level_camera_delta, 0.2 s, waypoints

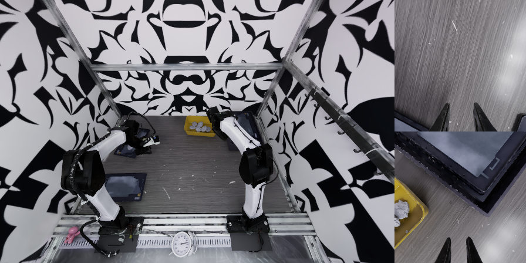R 169 649 487, 36 87 34, 63 4 -78, 20. L -294 729 424, 32 94 15, 29 5 -96, 31. Camera 801, 0 78 62, 100 -1 0

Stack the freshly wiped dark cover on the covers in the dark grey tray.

R500500500500500500501 L473509450488508513493
